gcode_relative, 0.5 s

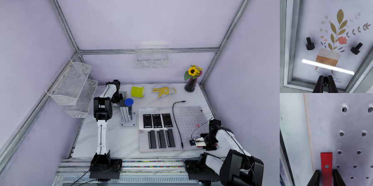R 127 -348 27, 0 1 -100, 100 7 0, 19. L 488 294 28, 5 3 -100, 30 -95 -1, 8. Camera -117 64 879, 65 3 -76, 2 -100 -3

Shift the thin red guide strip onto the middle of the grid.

T1 G91 G1 X10.8 Y1.6 Z16.6 A-0.1 B0.4 C-0.2 S6.6
T2 G91 G1 X13.8 Y1.5 Z3.9 A-0.1 B-0.3 C-9.2 S0.0
